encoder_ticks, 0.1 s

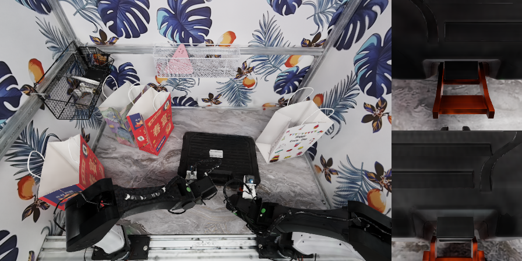R joints 62 70 17 -15 43 57, 197 -182 31, 73 -8 -68, -9 -100 1, 34. L joints -65 93 52 -34 -22 -56, 196 49 51, 44 -4 -90, -8 -100 1, 13. Camera -73 44 808, 63 -2 -78, -1 -100 2
2754,2840,2241,1883,2540,2701,34,1313,3101,2638,1657,1797,1408,13

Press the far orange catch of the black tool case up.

2611,2842,2370,1649,2254,2591,24,1346,3120,2689,1634,1823,1455,12
